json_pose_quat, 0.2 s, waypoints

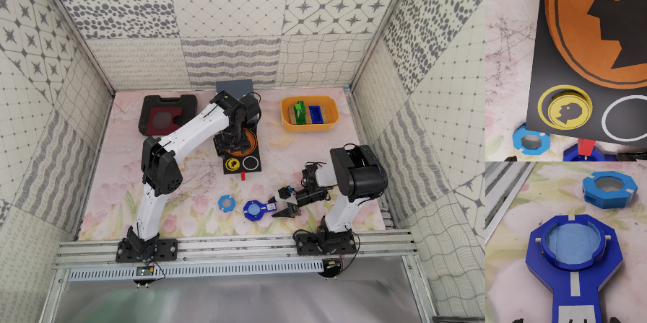R 133 -140 15, -16 89 -42, 99 16 -4, 50. L 291 5 155, 0 0 -100, 25 -97 0, 67. Camera -187 -10 941, 49 -2 -87, -4 -100 0
{"right": {"position": [0.133, -0.140, 0.015], "rotation": [0.420, -0.553, -0.636, -0.336], "gripper": 0.050}, "left": {"position": [0.291, 0.005, 0.155], "rotation": [0.000, 0.992, 0.125, 0.000], "gripper": 0.067}}

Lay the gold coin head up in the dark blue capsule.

{"right": {"position": [0.139, -0.139, 0.013], "rotation": [0.406, -0.546, -0.645, -0.347]}, "left": {"gripper": 0.066}}
